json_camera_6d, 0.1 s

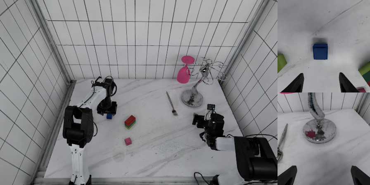R 380 136 966, 6 -40 91, 100 9 -3, 94. L -182 129 977, -3 62 78, 100 5 1, 58. Camera 897, 1 -65 -76
{"right": {"position": [0.380, 0.136, 0.966], "rotation": [0.071, -0.911, -0.405, 0.996, 0.090, -0.028], "gripper": 0.094}, "left": {"position": [-0.182, 0.129, 0.977], "rotation": [0.031, -0.784, 0.620, 0.999, 0.045, 0.007], "gripper": 0.058}}

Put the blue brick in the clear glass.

{"right": {"position": [0.380, 0.135, 0.966], "rotation": [0.070, -0.911, -0.406, 0.996, 0.090, -0.028], "gripper": 0.094}, "left": {"position": [-0.186, 0.122, 0.995], "rotation": [0.047, -0.752, 0.658, 0.999, 0.046, -0.019], "gripper": 0.058}}
